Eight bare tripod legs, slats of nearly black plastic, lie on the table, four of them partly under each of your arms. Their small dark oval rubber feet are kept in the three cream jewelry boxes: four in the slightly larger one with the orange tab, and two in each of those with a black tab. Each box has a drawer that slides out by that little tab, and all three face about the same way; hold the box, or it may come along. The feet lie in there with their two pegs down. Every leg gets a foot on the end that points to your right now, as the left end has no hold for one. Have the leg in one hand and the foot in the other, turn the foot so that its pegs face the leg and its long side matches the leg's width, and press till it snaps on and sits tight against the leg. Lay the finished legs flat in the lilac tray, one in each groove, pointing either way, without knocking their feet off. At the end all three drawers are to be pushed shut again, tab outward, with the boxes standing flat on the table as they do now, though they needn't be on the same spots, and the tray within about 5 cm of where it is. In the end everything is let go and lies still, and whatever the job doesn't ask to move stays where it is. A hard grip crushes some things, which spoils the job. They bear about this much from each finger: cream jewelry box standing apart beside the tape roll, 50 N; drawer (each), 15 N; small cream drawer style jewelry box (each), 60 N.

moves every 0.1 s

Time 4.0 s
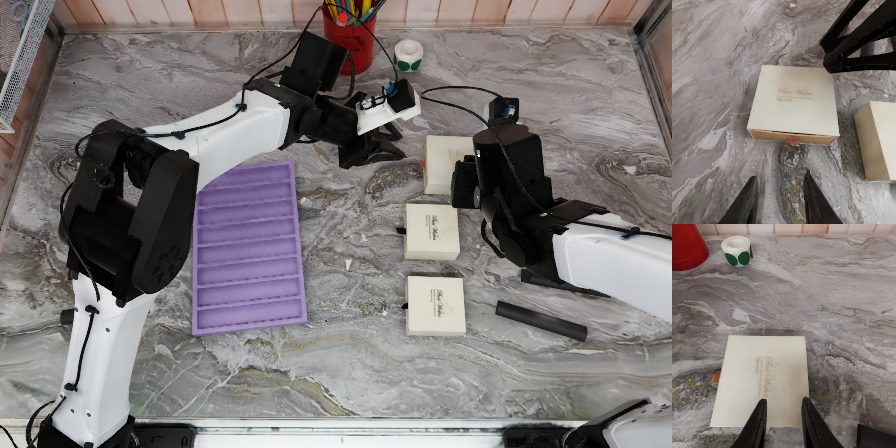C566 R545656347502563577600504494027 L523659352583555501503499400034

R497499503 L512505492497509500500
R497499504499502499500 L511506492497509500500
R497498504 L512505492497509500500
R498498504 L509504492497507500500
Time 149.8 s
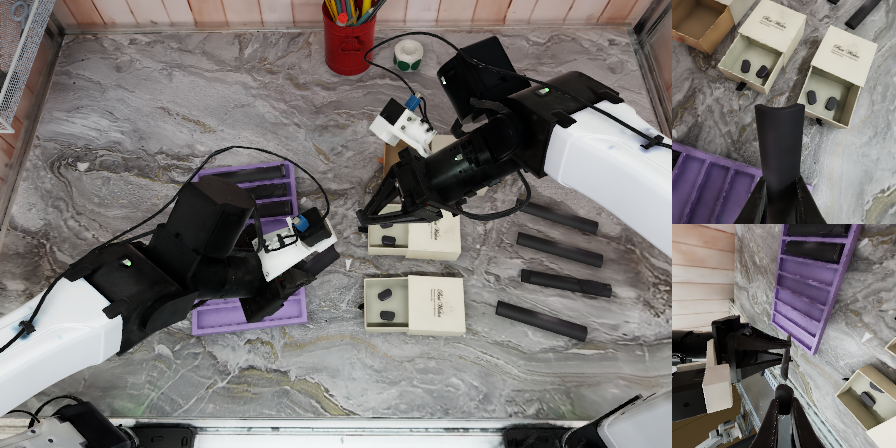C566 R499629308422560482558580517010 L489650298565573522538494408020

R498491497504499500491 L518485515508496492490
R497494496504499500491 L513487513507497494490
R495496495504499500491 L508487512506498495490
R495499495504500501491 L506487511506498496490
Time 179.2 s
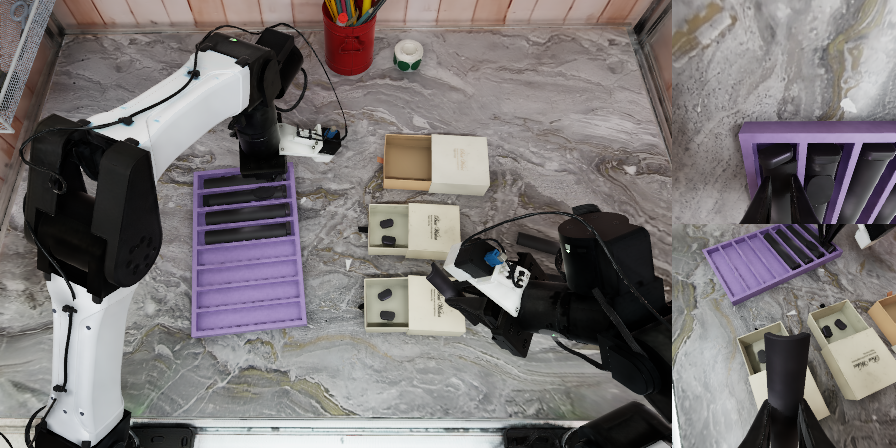C566 R527647287432566532545504589020 L469671345501600497512497401015

L500515500
L500515500
L500515500
L500515500
L500515500
L500515500
L500515500
L500518501
L500521502
L500521502
L499523504
L499526505
L499527507
L499528508
L499527508
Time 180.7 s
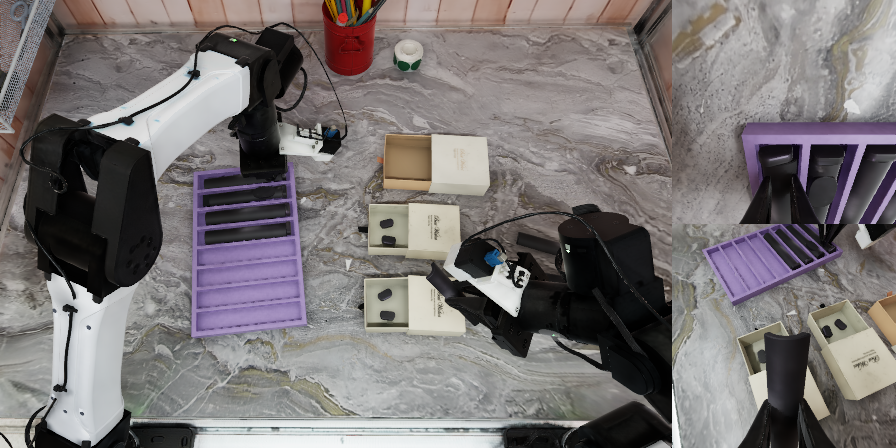C566 R527647287432566532545504589020 L469671345501600498512498401015

L499527507
L499526506
L499526506
L499526506
L499526506
L499525506
L499525506
R505500503 L499519505
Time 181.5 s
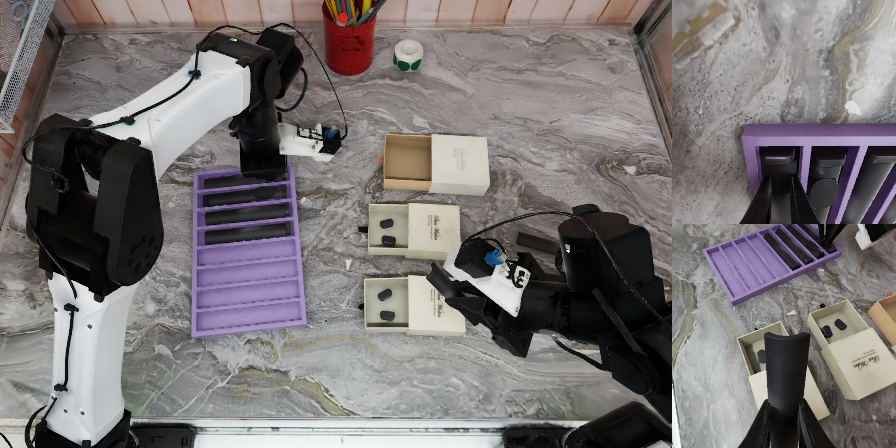C566 R527647287432566532545504589020 L469672345501600497512497401015

R510500506 L500512503
R513499508 L500505502
R512499507 L501497501
R510499505501496501490 L501485501
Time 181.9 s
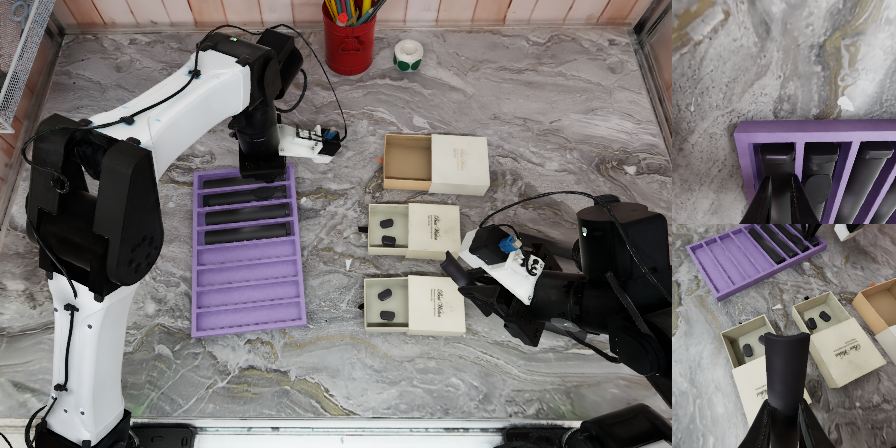C566 R532647291435567534549503587020 L469671344500600494512494401015

R509498504501495501490 L502473505
R508498503501495502490 L509466502503501498500
R507497503501495502490 L516462498505502497500
R505498501501495502490 L519465495506502496500
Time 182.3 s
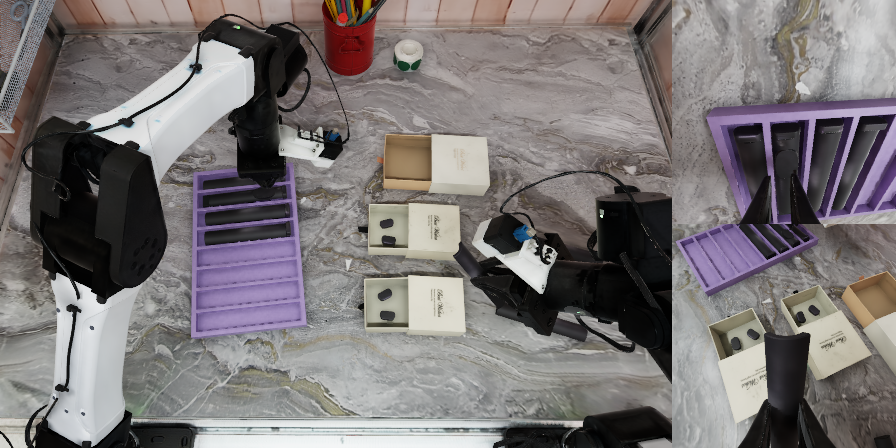C566 R536648294435568534549503587020 L470666338497599487510487401015

R504498500500495502490 L525466491508502494500
R504498500500495502490 L528470488510501493500
R504498501500495502490 L530477483509501493500
R502498499500496502490 L526483494510500493500
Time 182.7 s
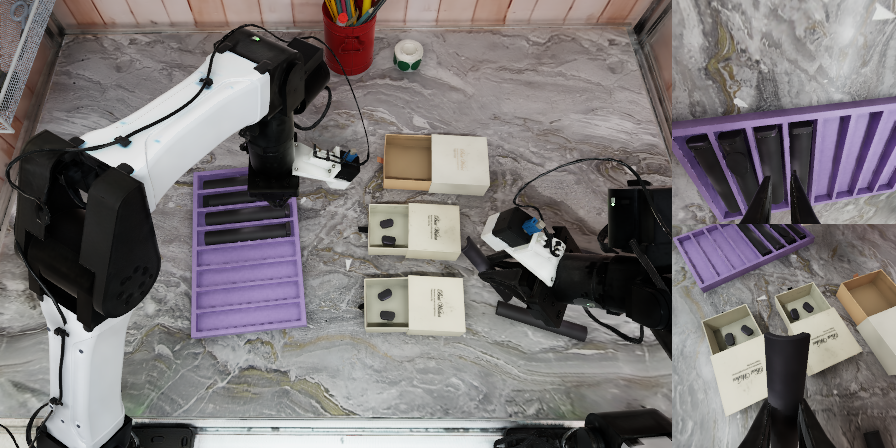C566 R539647296435568534548503588020 L476661326496599484506484401015

R502498499500496503490 L528485497511500492500
R503498500500496503490 L530486497511500492500
R505498501500497503490 L534484491511500491500
R502498499500496502490 L532483499512500491500
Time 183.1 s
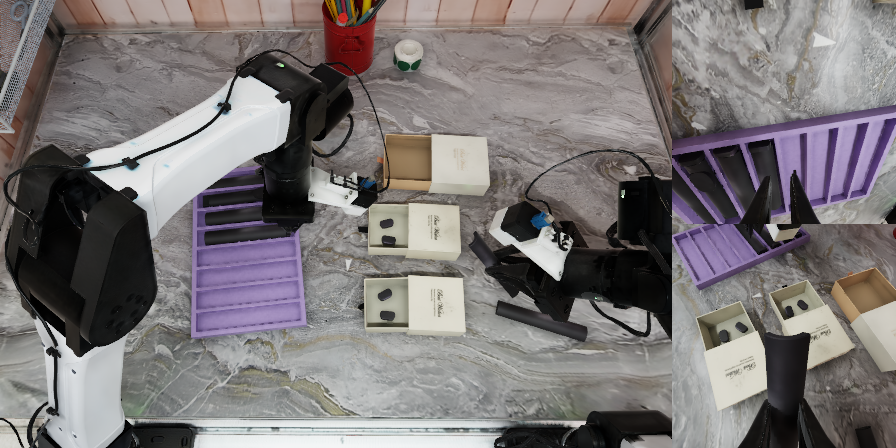C566 R541647297435568534548503588020 L481660316496598483503483402015

R502498499500496502490 L533484497511500490500
R502498500500496503490 L534485496511500490500
R505499501500497503490 L536486489510500490500
R502499499500497503490 L533485496510500490500
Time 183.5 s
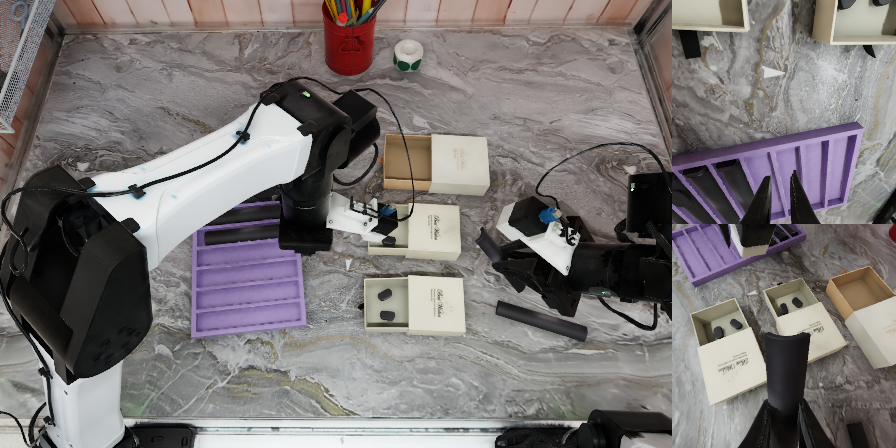C566 R544648299435568534548502588020 L487659307496598482499482402015

R502498499500497503490 L535485495510500489500
R502497500500497503490 L536485494510499489500
R504498501499497503490 L537486489509499489500
R502498499499497503490 L536486494509500489500
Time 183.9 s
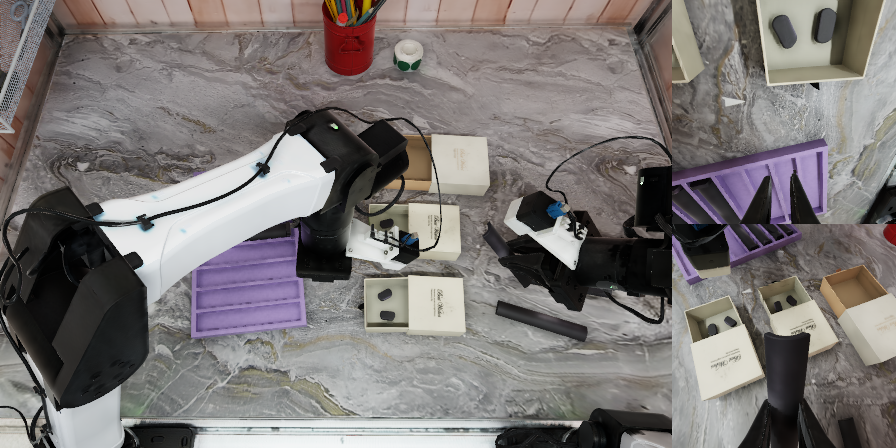C566 R546647301435568534548502588020 L493659297496598482496482402015

R501499498499497503490 L534487497508499488500
R500498497499497503490 L531488502508498488500
R500498498499497503490 L529489502508498489500
R499498498499497503490 L529488504509499489500
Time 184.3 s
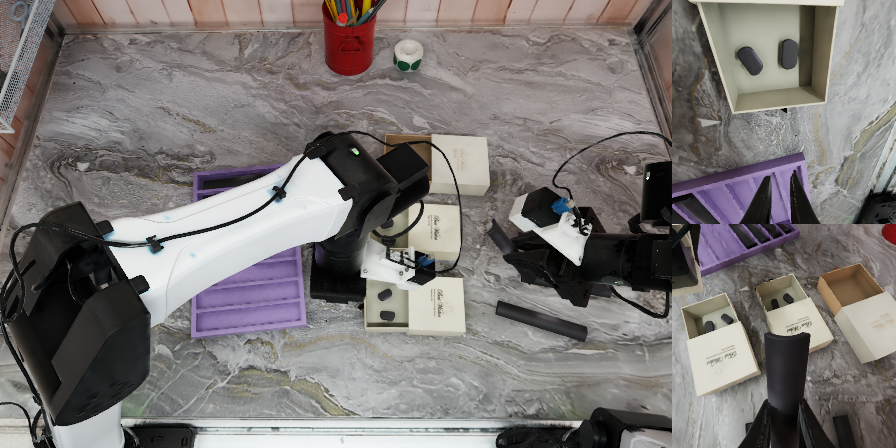C566 R547647301435568533547502588020 L497659291496598482496482402015

R499499497499497504490 L528487505509499489500
R498499496499498504490 L526487508508499488500
R498499496499498504490 L525487510508498488500
R497498496499498504490 L524487510508498488500
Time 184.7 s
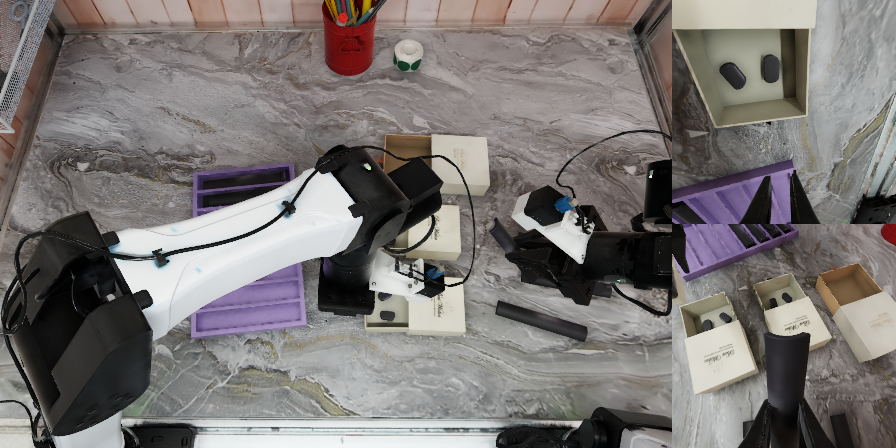C566 R548647302435568533547502588020 L499659288496598482495482402015

R498498496499498503490 L525488509508499488500
R498498496499498503490 L525487509508499488500
R497498496499498503490 L524487512508499488500
R497499496499498504490 L523487514508499489500
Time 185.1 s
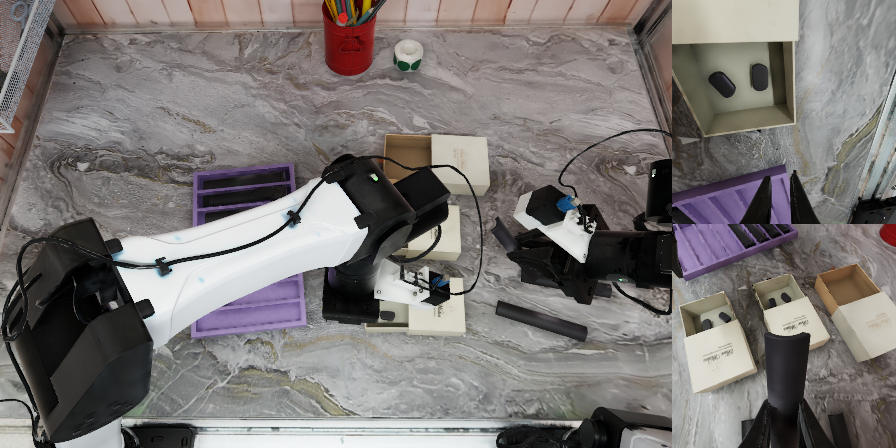C566 R548647302435568534547501588020 L501659286497598482494481402015

R497499496498498504490 L521487516508499489500
R497499496498498504490 L521487517508499489500
R496499496499498503490 L521487517508499489500
R497499497 L520487517508499489500
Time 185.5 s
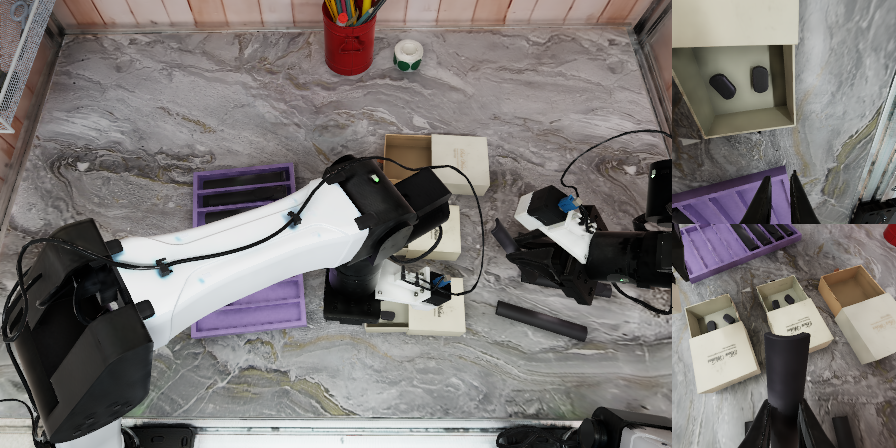C566 R548647301433567532545503589020 L502659286498598482494482402015

R498499498 L520487516508499489500
L517488514507499491500
L512492511505499494500
L506498507503499497500
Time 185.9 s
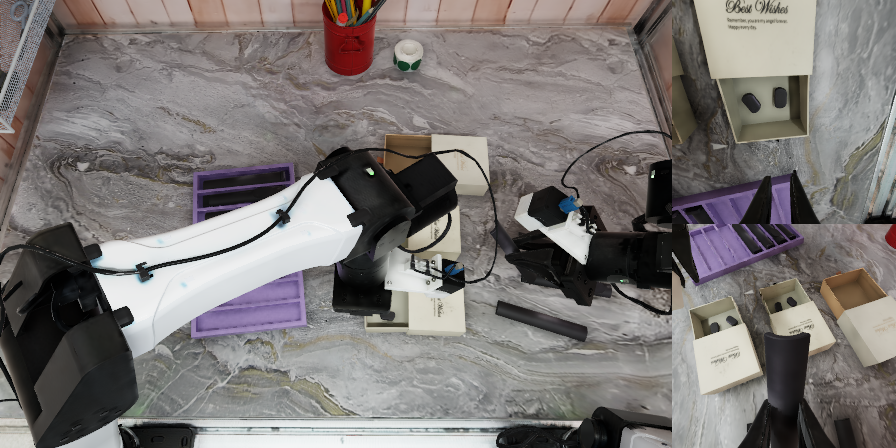C566 R547647301432566531545504589020 L506655289507599488494489401015

L501502503
L498503500
L497503499
L496503499
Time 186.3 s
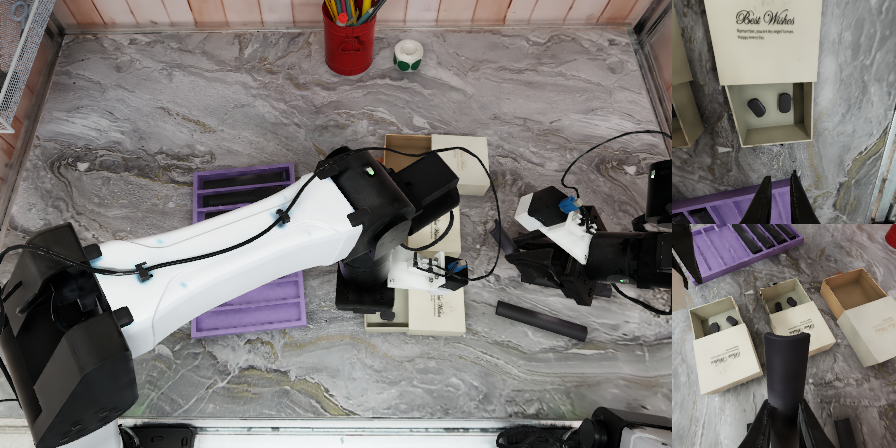C566 R547647301432566531545504589020 L507655290508599489494490401015

L496503499
L496503499
L497502498
L497502499
L498501500
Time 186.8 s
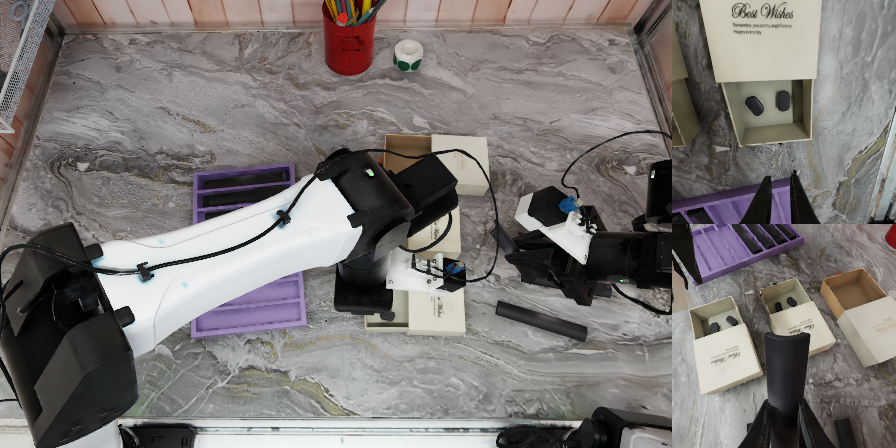C566 R547647301432566531545504589020 L507656290507599489494489401015

hold
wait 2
L509510498499503499507
L517521496499505498507
L517521496499505498500
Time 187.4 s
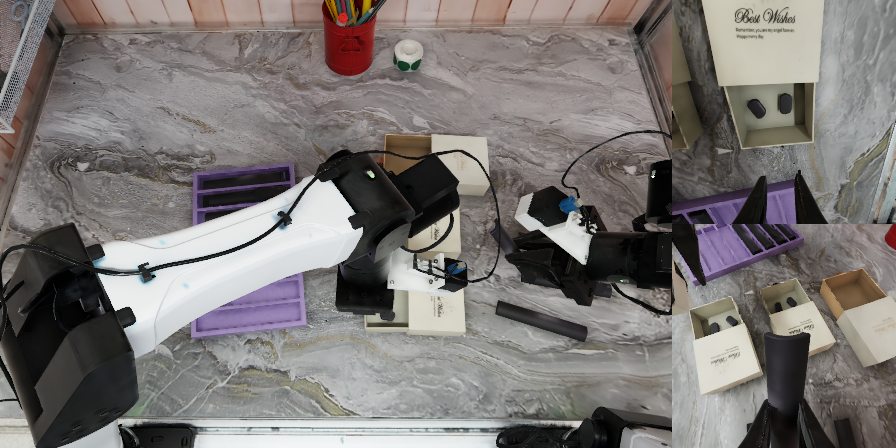C566 R547646301432566532545504589020 L508657290508599490493491401021

L519530494498505499500
L518533494497505499500
L517532495497505499500
L514530495497504499500
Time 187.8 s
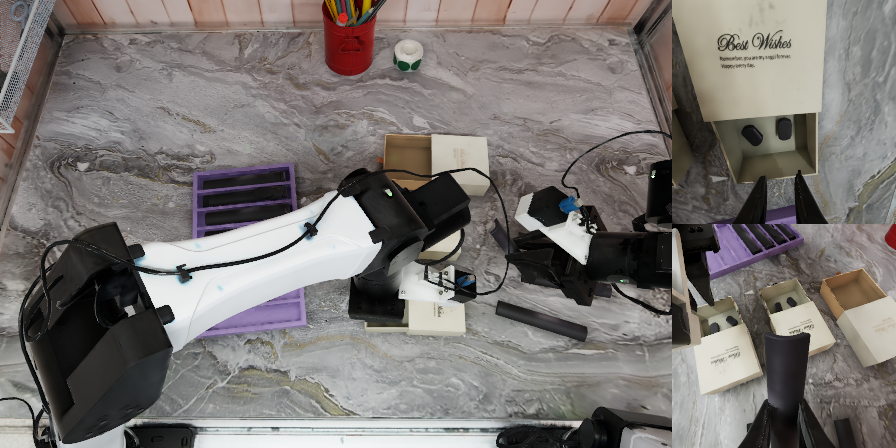C566 R547646301432566532545504589020 L512663289509599490490491401021

L512527494497503499500
L510525494497503499500
L509524494497502500500
L507520494497502500500
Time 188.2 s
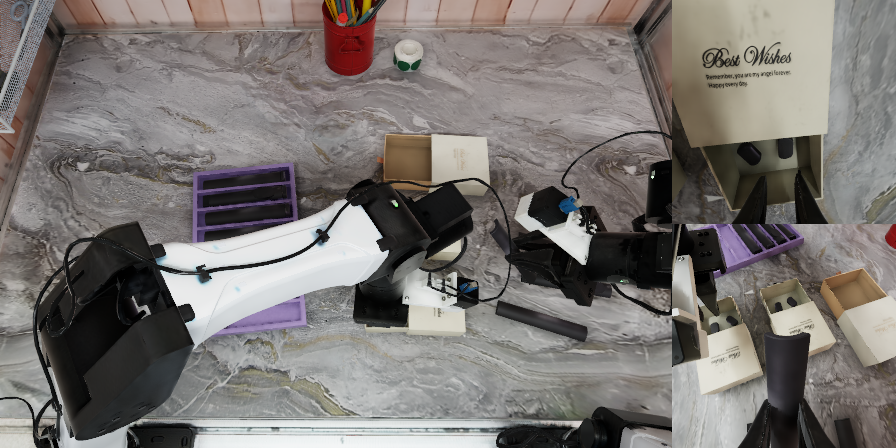C566 R547647301432566531545504589020 L514667289509599490489491401021

L506520494497502500500
L505520494497502500500
L505521494496501500500
L504522494496501501500
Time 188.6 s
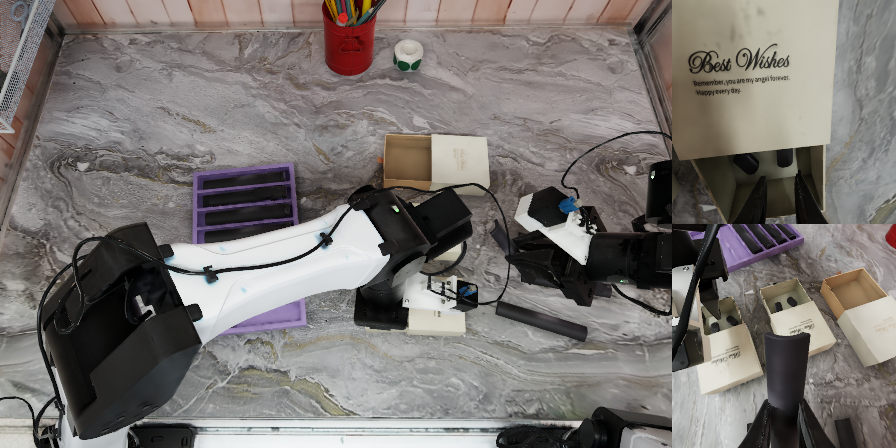C566 R547647301432566531545504589020 L514669288509599490489491401021

L504520494496501501500
L504517494496501501500
L504514494496501500500
L503513494496501500500
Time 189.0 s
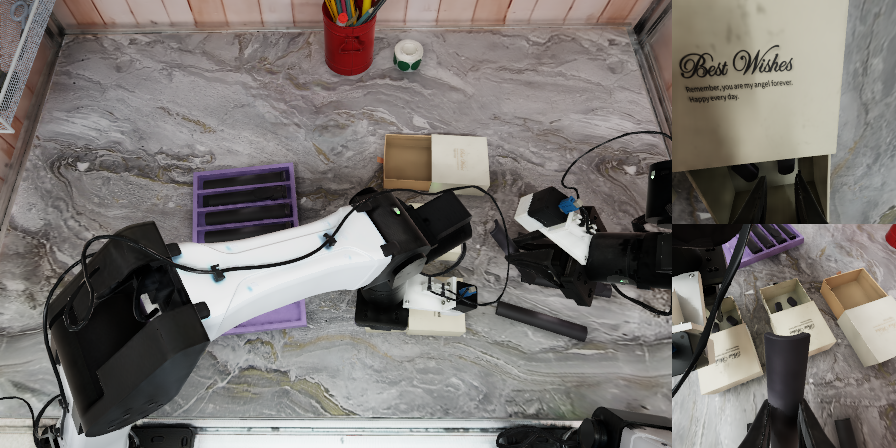C566 R547647301432566531545504589020 L514670289509599490489491401021

L503513494496501501500
L503513494496501501500
L502511495497501501500
L503506497
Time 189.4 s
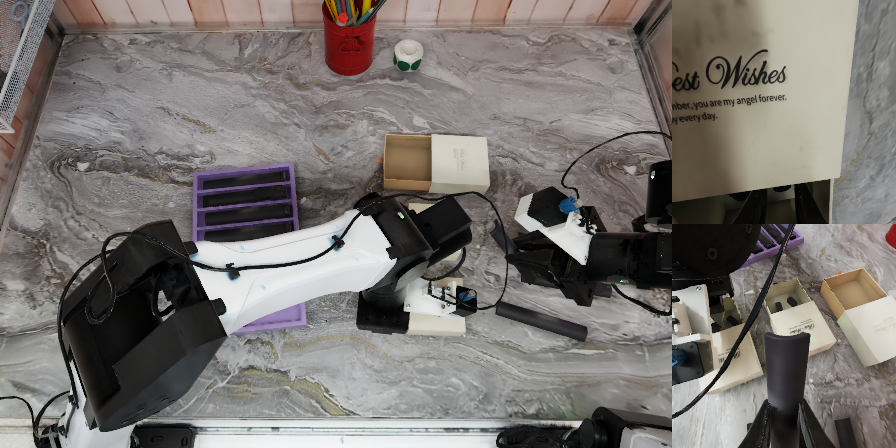C566 R547647301432566531545504589020 L514673287508599488488489401021

L502501499
L502500499
hold
R507500500 L501500499500501500479
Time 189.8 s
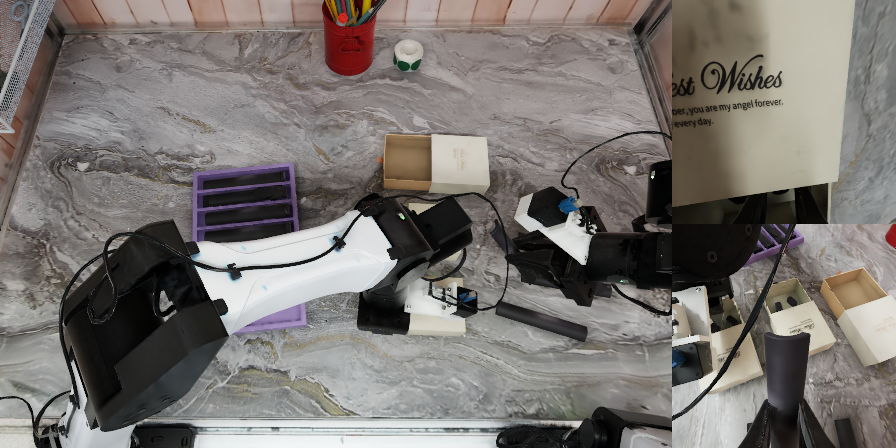C566 R548647301432566532545504589020 L515673287509599487488488401016

R514500499 L500500500500501500479
R512500497 L500500500500500500490
R504499496 L499500501500500500490
R491497496499497501490 L499499502500500500491
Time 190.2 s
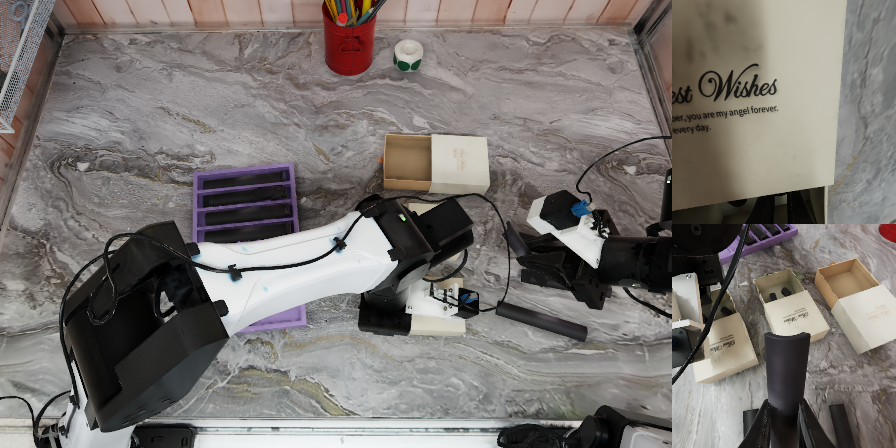C566 R551648301433567533547503588020 L515673287509599487488488401011

R483497496 L499497502
R478496497 L497482503
R477498498 L496467504
R480499500 L496453505
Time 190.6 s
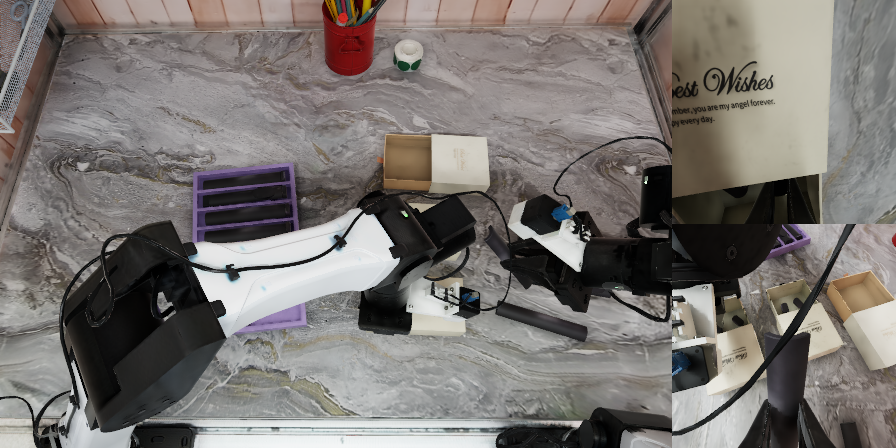C566 R545647299432566530543503590020 L515671287508599486487487402011

R482500502499503501490 L495444505
R487500503499503501490 L492449504
R486499504499503501490 L478453505499496500491
R484499504500503500490 L467457506496492500491
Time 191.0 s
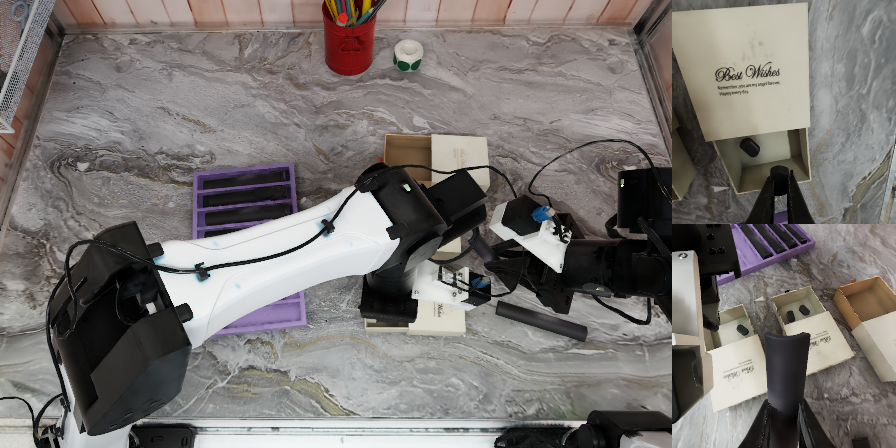C566 R540647298432566530543504590020 L514660288508599486488487402011

R487499503 L470466505497492500491
R487499503500503500490 L466471505495489500491
R487499505500503501490 L461476502493487500491
R486499504 L461480501492487500491
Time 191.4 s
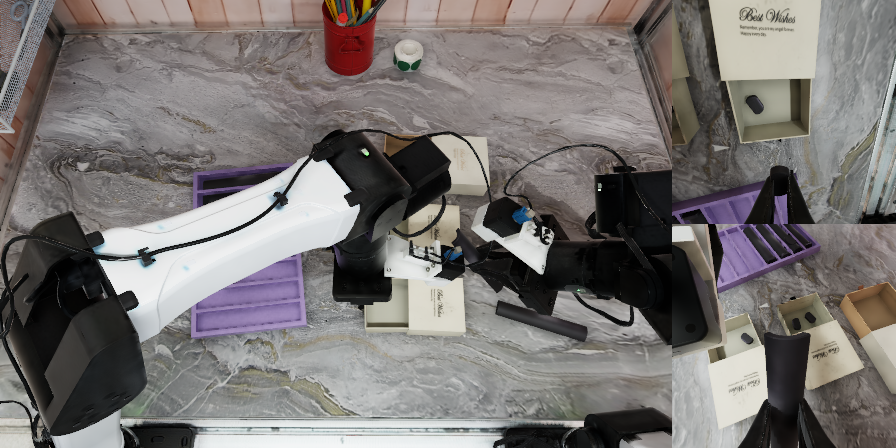C566 R535647298432567530543504590020 L505654291509598481498481402011

R485498504 L457478504491483499491
R483498504 L458475505491481497491
R479498504 L460474504490478494491
R479498504501503500490 L464473504490477492491
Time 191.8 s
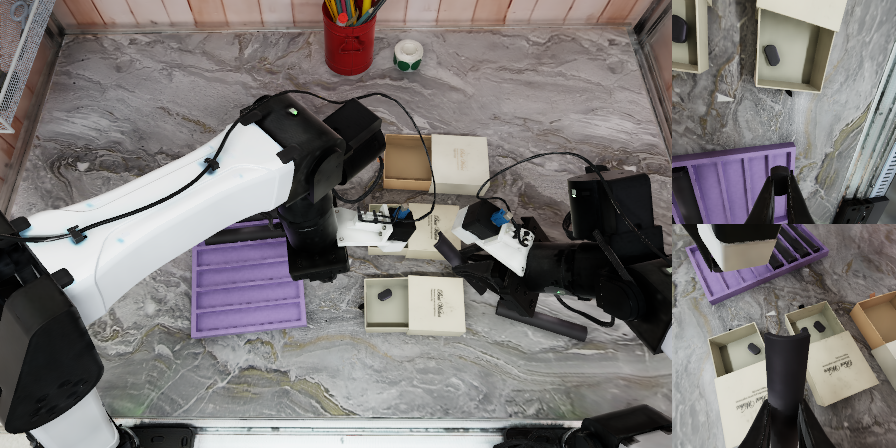C566 R530648297431567529543505590020 L494650295514596476514474405011

R479497506501504500490 L471474503490477491491
R479497507501504500490 L475475502490477490491
R479498507501504501490 L480475502489477490491
R479498508501504501490 L483475502489477490491
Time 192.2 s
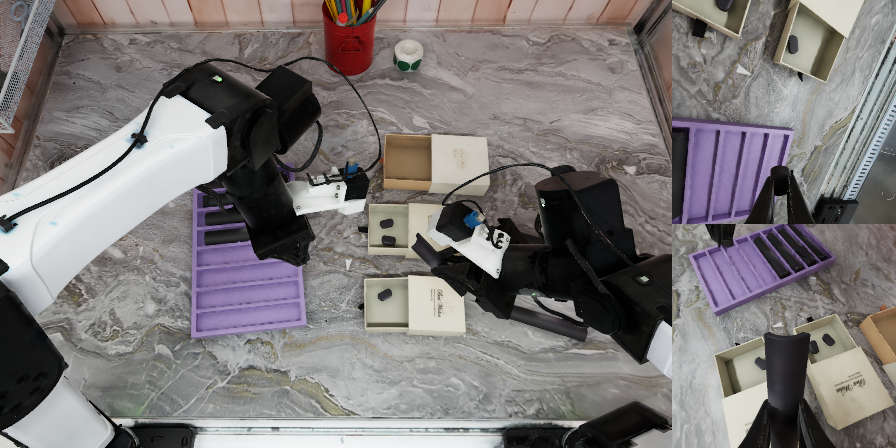C566 R523647297432567529543504590020 L485644300530591472535462415011

R479498508501504501490 L490474502488478490491
R478498508501503501490 L494474501488478489491
R477497508502503501490 L499473502488478489491
R476496509502503501490 L502471504488477488491
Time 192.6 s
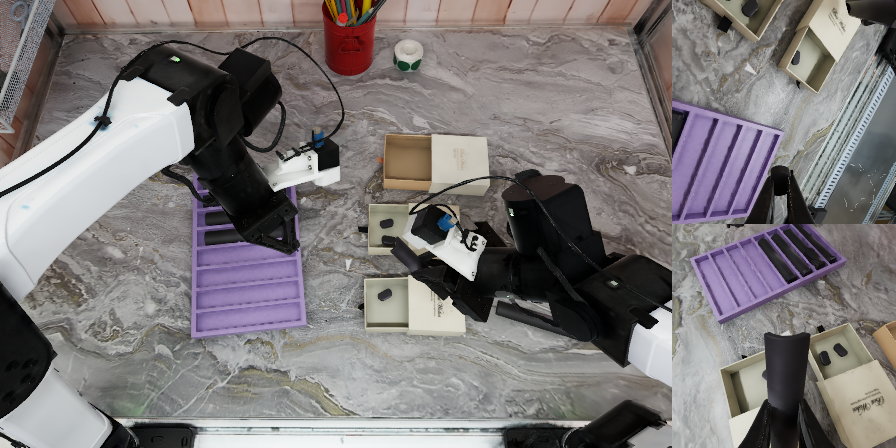C566 R516649296432568528542505590020 L483641302544584469549449429011

R475493510503504501490 L507470506488477488491
R475491512503504502490 L510469507488477488491
R474488513504504503490 L518468509488477490491
R474486514505504503490 L524469510488477491491
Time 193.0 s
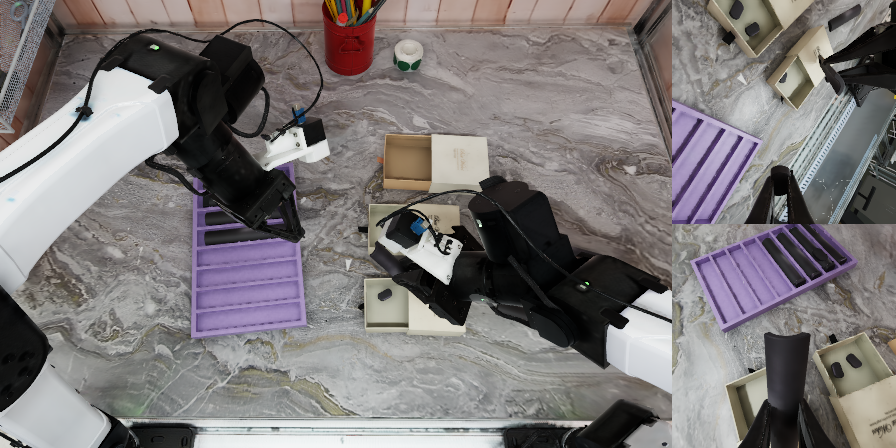C566 R510650295434570527543506590020 L486635305557576470557437448011

R479486513505503503490 L520474509491482493491
R481487513504503503490 L520480508491484494491
R482487513504503503490 L520484506491486495491
R483488511504502503490 L519486506493489496490
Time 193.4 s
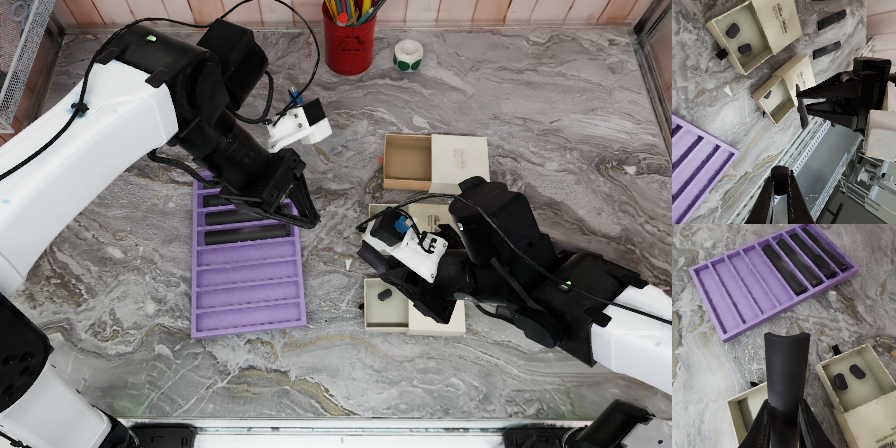C566 R507650296434570528544505590020 L492631307564572472562430464011

R484488511504502503490 L516487506494490496490
R486488511504502503490 L514488506495491496490
R487488511504502503490 L512492504497493497490
R489488510504501504490 L511496502499496497490
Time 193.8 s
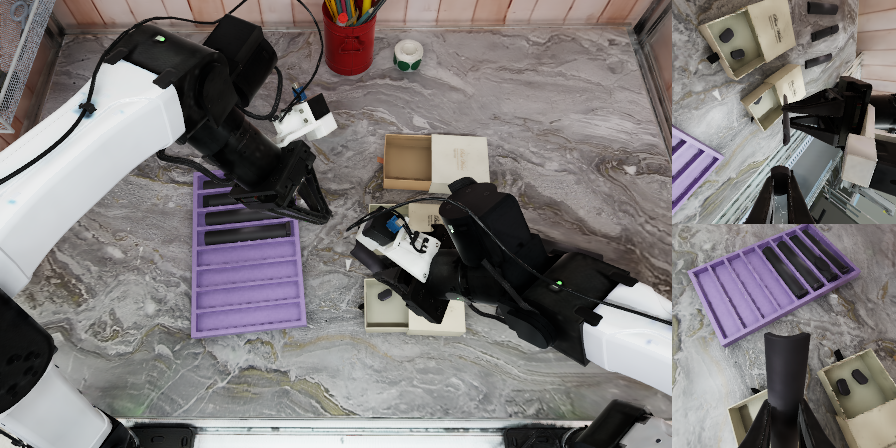C566 R505650296434570529545505589020 L495629308567569474563428472011

R490488510504501504490 L509499499500498498490
R490488509503501503490 L507501498
R491489509503501503490 L505503497
R491489509503501503490 L505503497
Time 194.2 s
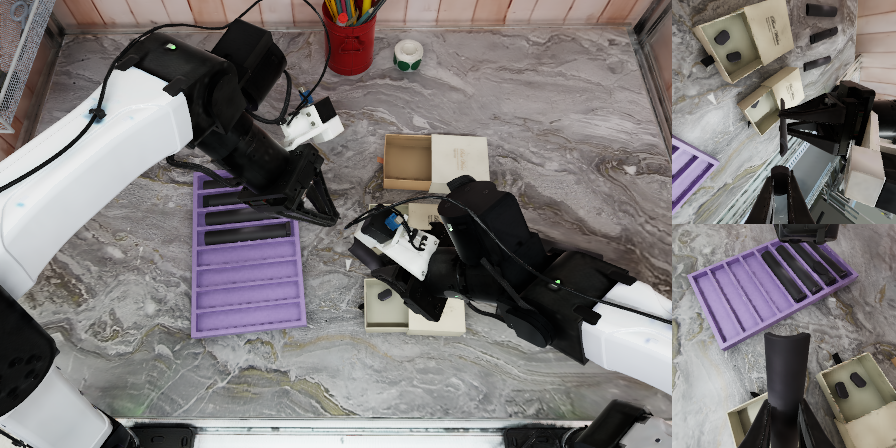C566 R504649297434569530545504589020 L497631308568569474563428473011

R493491507503501503490 L504501497
R495494505 L503498498
R497497502 L502495499
R499498502 L501494499
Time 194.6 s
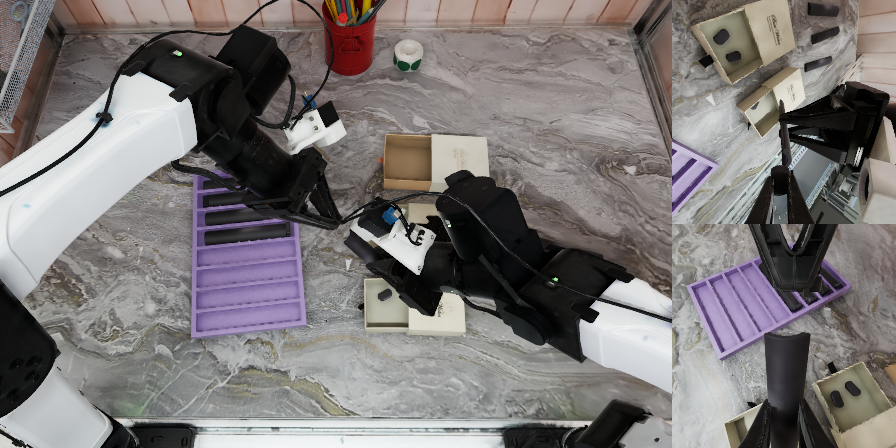C566 R503647299433567532545503589020 L498632307568569474563427473011

L501495499
L501495499
L501495498
L500495498
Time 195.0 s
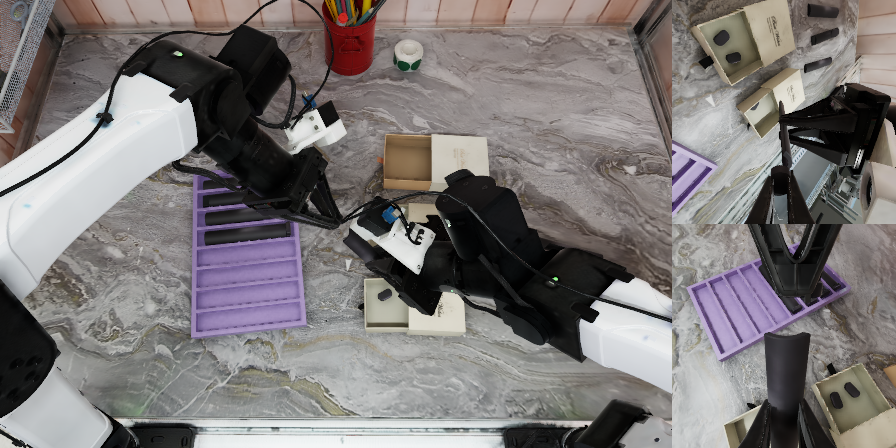C566 R502647299432566532545503589020 L498632308568569474563427473011

L500495498
L500494499
L500496499
L500498500
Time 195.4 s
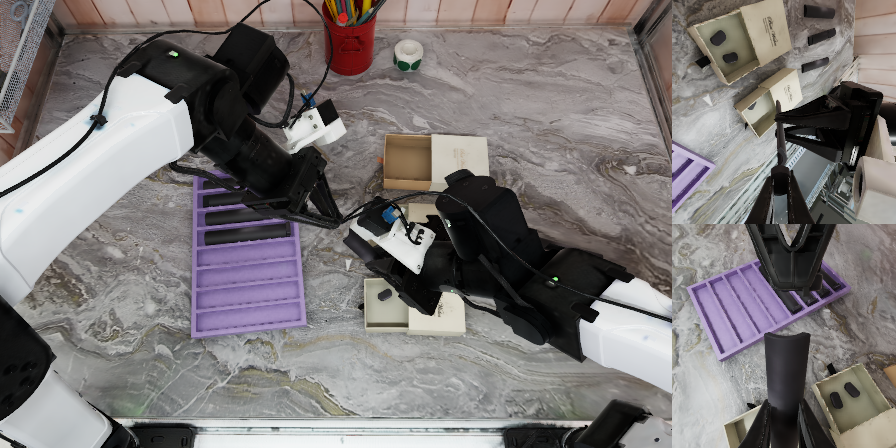C566 R502647299432566532545503589020 L498631307569568475563427473011

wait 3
L501503498
L502505497
L503506496
L503504498
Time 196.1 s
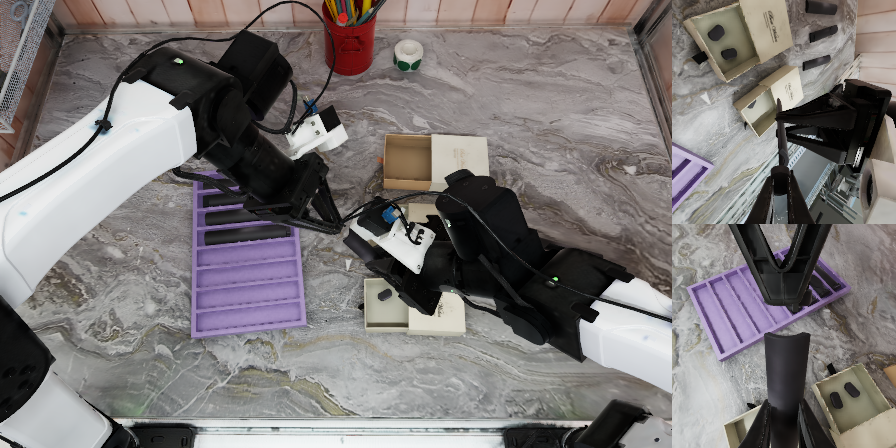C566 R502647299432566532545503589020 L498632306568568474563427473011

L503502500
hold
hold
hold
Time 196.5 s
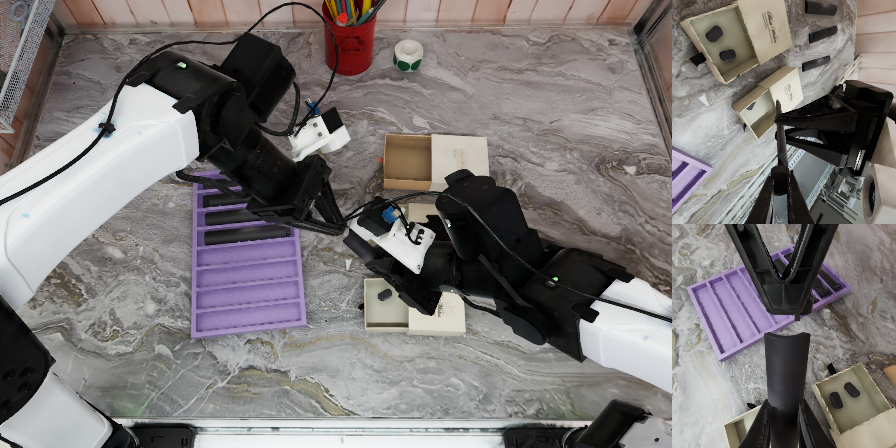C566 R502647299432566532545503589020 L499633306569568474563427473011

hold
hold
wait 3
L500500499
L501500497
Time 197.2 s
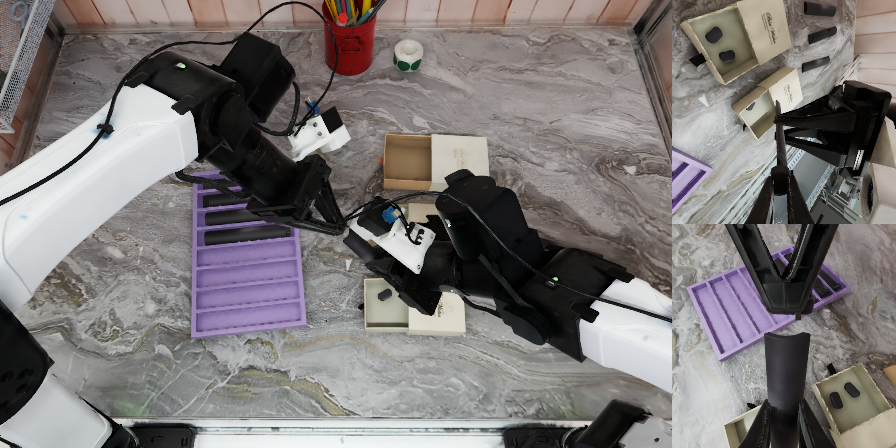C566 R502647299432566532545503589020 L499633306569568474562427473011

L501500497
L501501498
L501502500
L501503501
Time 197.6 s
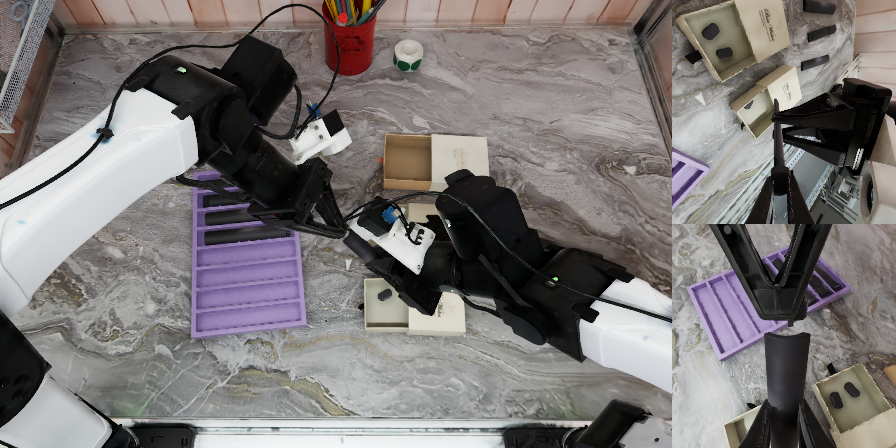C566 R502647299432566532545503589020 L500633305569568474562427473011

L502504501
L502505500
L502504500
L502503500
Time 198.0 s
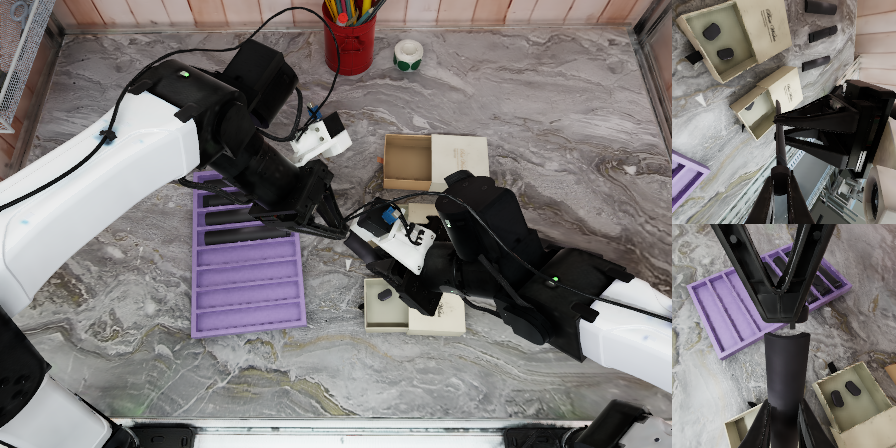C566 R503647298433567532545504589020 L500634305569568475562427473011

hold
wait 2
L502501501
L502501501
L502501501
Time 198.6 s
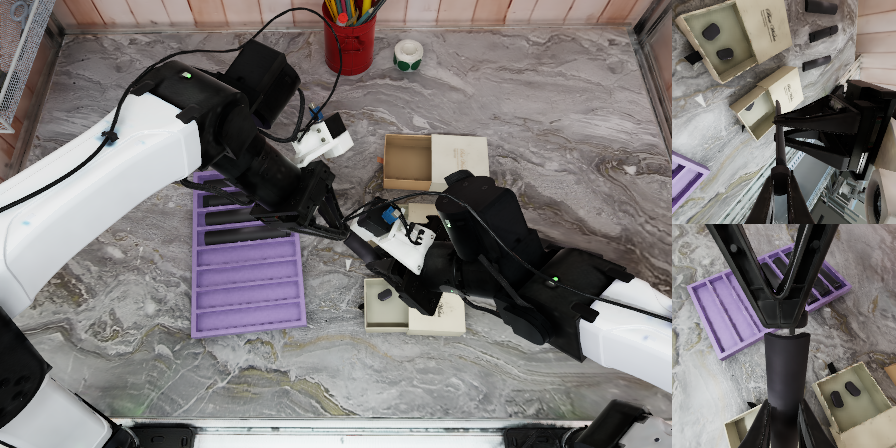C566 R502647299433567532545504589020 L500634305569568475563427473011

L501502501
L502502501
L502503501
L502503500
L502503500
L501503500
